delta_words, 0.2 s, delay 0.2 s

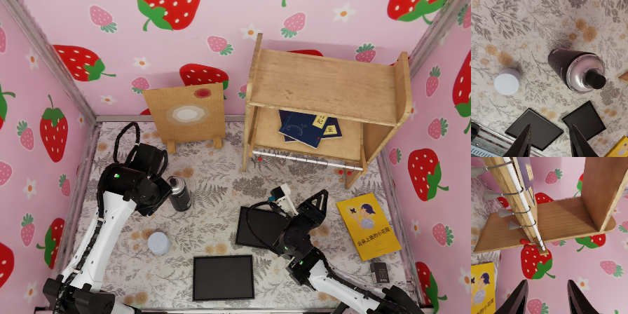R 235 820 314, 62 -1 79, 12 -99 -11, 44. L -216 847 316, 6 98 20, 67 -19 71, 40. Camera 1085, 0 88 47, 100 0 0

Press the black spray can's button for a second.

R down 4 away 1 tipright 1 close 1 L right 0 tipaway 0 open 1
